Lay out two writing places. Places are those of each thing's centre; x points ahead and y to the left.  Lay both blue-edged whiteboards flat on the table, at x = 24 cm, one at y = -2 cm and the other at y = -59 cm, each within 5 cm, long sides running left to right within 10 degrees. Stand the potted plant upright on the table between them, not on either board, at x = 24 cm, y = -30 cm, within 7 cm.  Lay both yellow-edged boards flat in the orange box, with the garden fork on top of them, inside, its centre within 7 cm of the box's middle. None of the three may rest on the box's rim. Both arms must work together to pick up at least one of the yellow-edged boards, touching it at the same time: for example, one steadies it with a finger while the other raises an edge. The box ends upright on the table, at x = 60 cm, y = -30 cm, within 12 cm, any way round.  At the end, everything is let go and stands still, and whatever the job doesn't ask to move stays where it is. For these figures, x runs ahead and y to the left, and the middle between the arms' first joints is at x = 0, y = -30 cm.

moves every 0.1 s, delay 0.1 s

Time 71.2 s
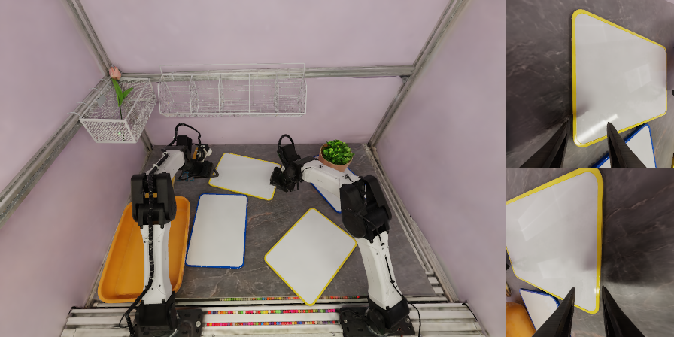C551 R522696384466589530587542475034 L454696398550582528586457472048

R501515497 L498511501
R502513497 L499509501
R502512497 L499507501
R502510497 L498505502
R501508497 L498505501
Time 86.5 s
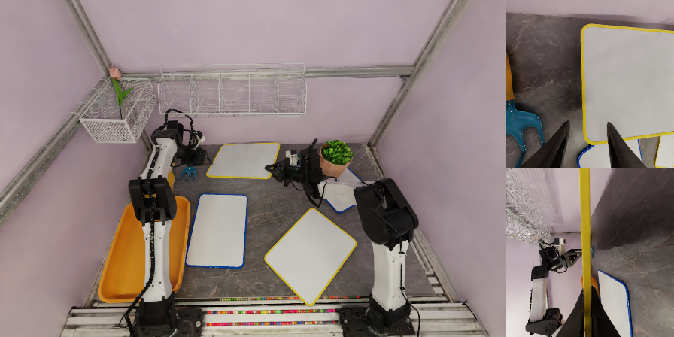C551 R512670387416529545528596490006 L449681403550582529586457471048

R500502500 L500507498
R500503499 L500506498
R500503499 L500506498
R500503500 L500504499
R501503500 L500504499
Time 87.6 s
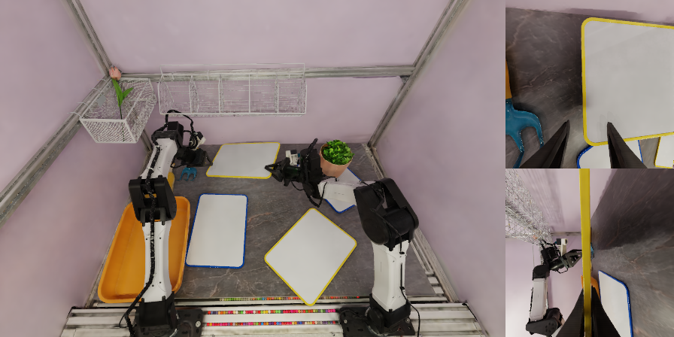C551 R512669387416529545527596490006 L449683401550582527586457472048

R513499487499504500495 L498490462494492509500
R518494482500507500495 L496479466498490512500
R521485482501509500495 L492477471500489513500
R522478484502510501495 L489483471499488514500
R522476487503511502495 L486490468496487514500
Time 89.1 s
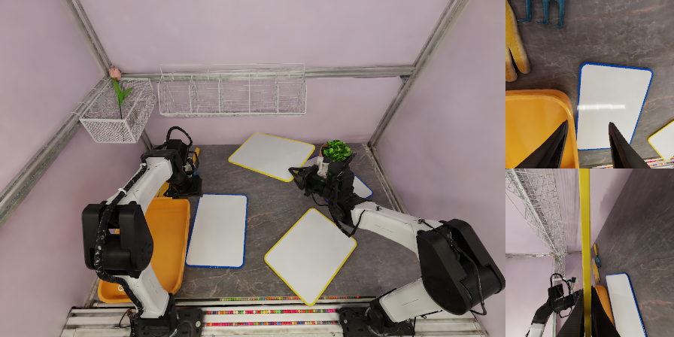C551 R534649370437525574522596486006 L445673353509599514599490507053

R529493489494516499495 L486503451489492516500
R530495490494516499495 L487504450490494516500
R531497490494516499495 L488504450490495516500
R530500490493515499495 L490505452491496515500
R527503491493513499495 L490504459492497514500
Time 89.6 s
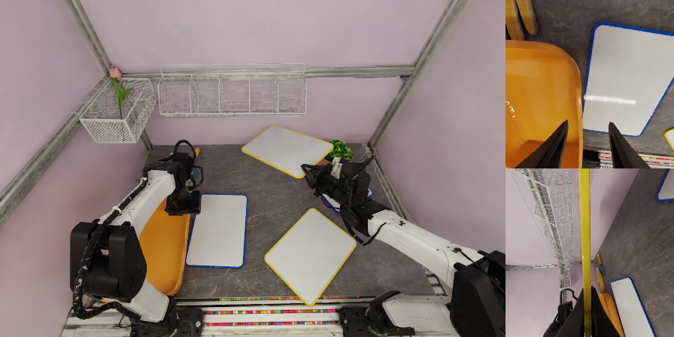C551 R543640366450525583519597483006 L444674335495600505599505510053

R524505493493511499495 L490504465494498513500
R519510496494509499495 L489502476495497510500
R517512497494508499495 L490502479496498510500
R515511497494507500495 L491502481496498509500
R515509497495506500495 L492503480496499509500
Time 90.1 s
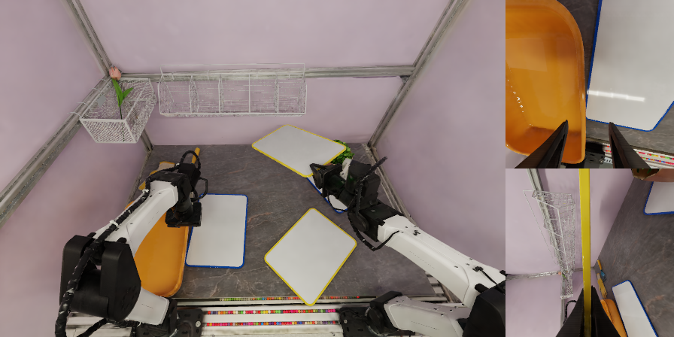C551 R548638364457526586518596479006 L445675327488599501599512508053

R514507497496506500495 L492502482496499508500
R513506497496506500495 L491501484496499508500
R512507497496506500495 L491501484496499508500
R512508497496505500495 L491501483496499508500
R512508497496505500495 L491501483496499508500
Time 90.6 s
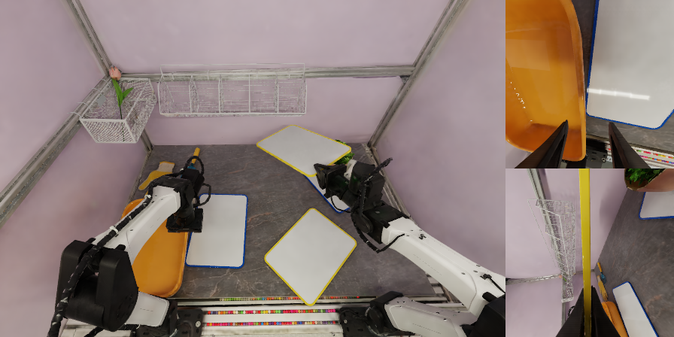C551 R551637363460526588517596479006 L446676323485599500599515506053

R510509498496505499495 L490500486497498508500
R508510498496504499495 L490500490497498507500
R506511499496503500495 L490500492497498507500
R505510499496503500495 L490500492497498506500
R505510499496503500495 L490499492497498506500
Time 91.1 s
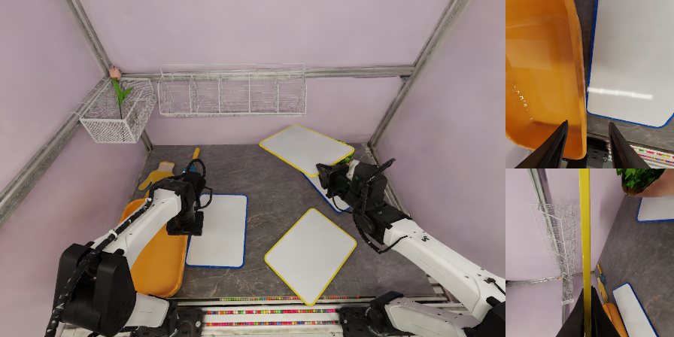C551 R552637363462527588517596478006 L446676322484599500599516505053

R505510499497502500495 L490499492497498506500
R504509499497502500495 L492500493497498505500
R503506499 L494500495498498504500
R502502500 L497500497
L498501498
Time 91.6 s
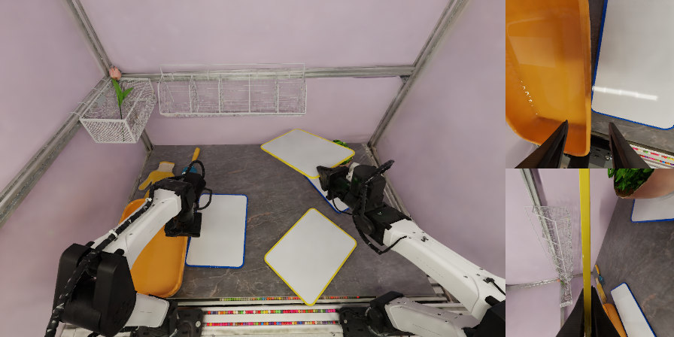C551 R553639362464530588516595474006 L443676320479598498597521507053

L500501499
hold
hold
hold
L499515501
L497530501500501499500
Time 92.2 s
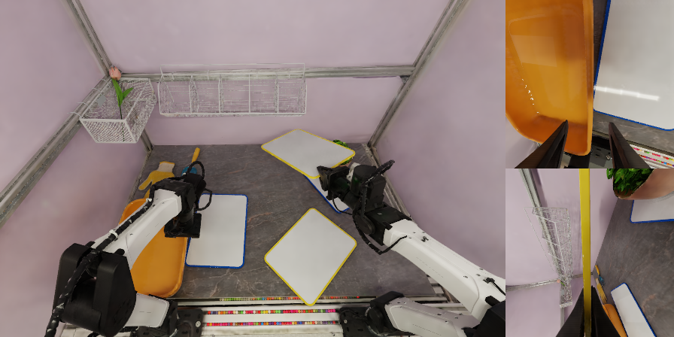C551 R554639362464530588516595474006 L443677319478598497597522507053

L497533502
L498530507
L497525512504501499500
L497522511504501499500
L496520510503501499500
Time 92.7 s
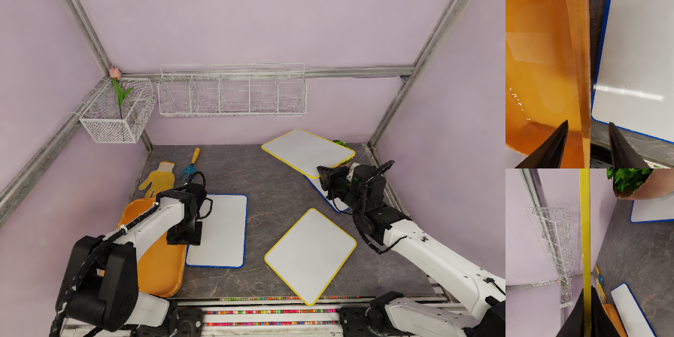C551 R554639362464530588516595474006 L442688317478597495597522507053

L497513510503501499500
L498508509503501499500
L499504508502502499460
L499504506501501499460
L499503505501501500466
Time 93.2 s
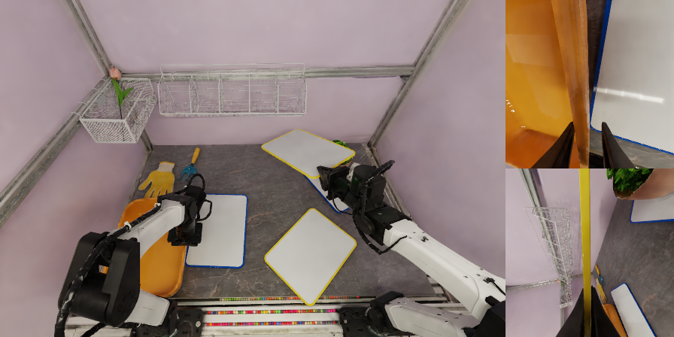C551 R554639362464530588516595474006 L441691318478598497597522507014

L500503504501501499486
L501503504501501499491
L501503503500501499491
L501503502500501499491
L501503503
L501503502
L501495502
L501488502
L501473503
L502459503
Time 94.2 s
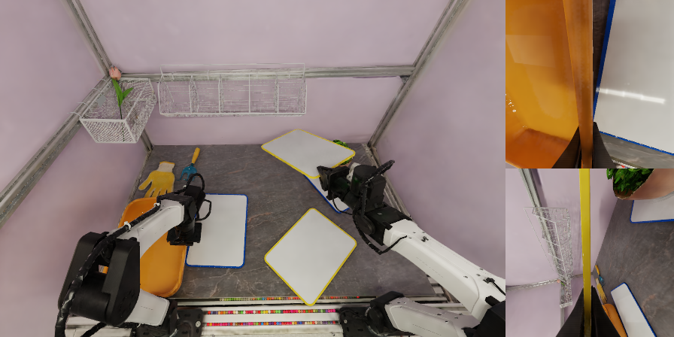C551 R554639362464530588516595474006 L441690319479598497598521506010

L500462502
L498472497
L496483492
L496487492
L497487496
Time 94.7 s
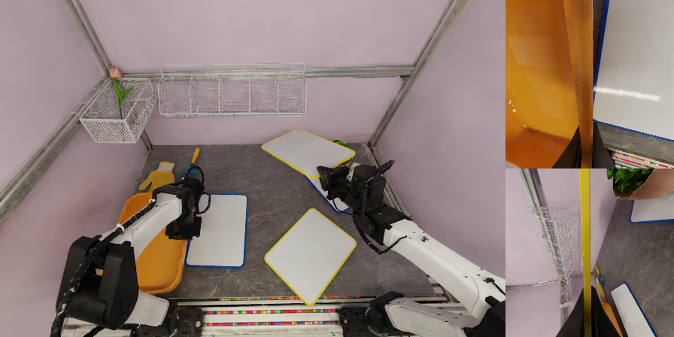C551 R554639362464530588516595474006 L442684320480598497598520505010

L497487497
L497488499
L498491501
L498495501
L498499501
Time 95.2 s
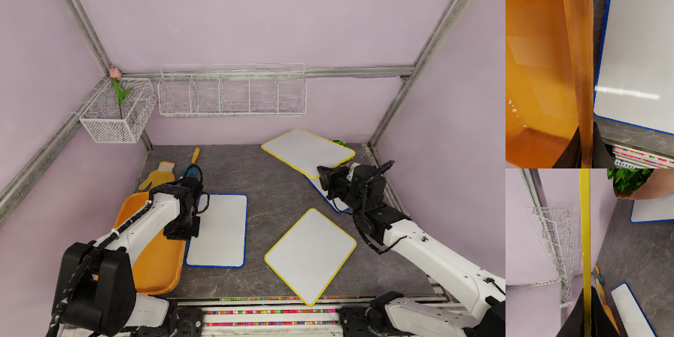C551 R554639363464530588516595474006 L442680319480598497598520505010

L498500501
L498500502
L498500502
hold
hold
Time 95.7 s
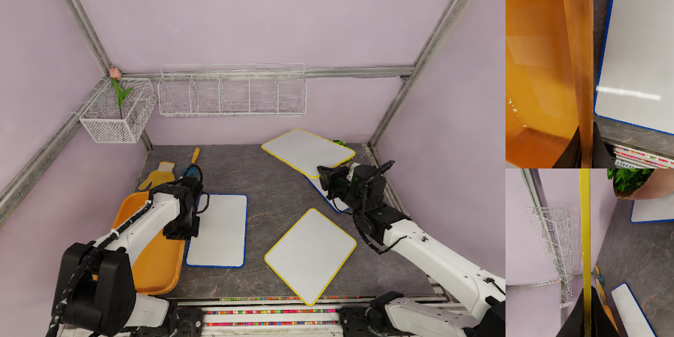C551 R554639363464530588516595474006 L441680319479598497598521506010

hold
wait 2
L507487502500502500491
L513474504500504500491
L518464508500506500491
L520464508498508500491
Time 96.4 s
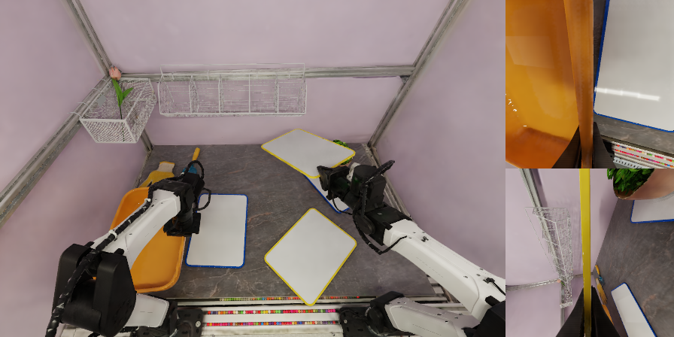C551 R554639363464530588516595474006 L445673323480598502598520503010

L519471509495511501491
L519478512493514502491
L520486518493517502491
L520490523494521502491
L520496528495524502491
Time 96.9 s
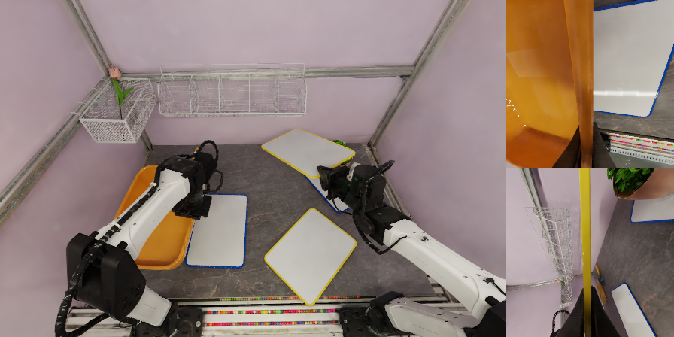C551 R554639363464530588516595475006 L454661332480598506597520488010

L520501531495526502491
L520505533496527502491
L520508535496528502491
L520510536497530502491
L520512537498531501491
